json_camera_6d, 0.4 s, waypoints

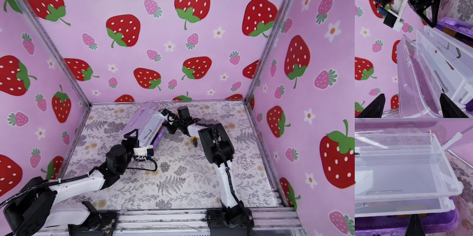R -81 38 1018, -77 1 63, 44 -71 55, 0. L -204 93 847, 21 -62 75, -9 75 65, 75. Camera 900, -3 -63 -78
{"right": {"position": [-0.081, 0.038, 1.018], "rotation": [-0.453, -0.706, -0.545, 0.443, -0.709, 0.549], "gripper": 0.000}, "left": {"position": [-0.204, 0.093, 0.847], "rotation": [0.974, 0.204, -0.098, -0.092, 0.754, 0.651], "gripper": 0.075}}

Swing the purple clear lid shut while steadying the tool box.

{"right": {"position": [-0.077, 0.039, 1.024], "rotation": [-0.462, -0.713, -0.528, 0.465, -0.701, 0.540], "gripper": 0.000}, "left": {"position": [-0.204, 0.083, 0.838], "rotation": [0.975, 0.196, -0.105, -0.073, 0.728, 0.682], "gripper": 0.076}}
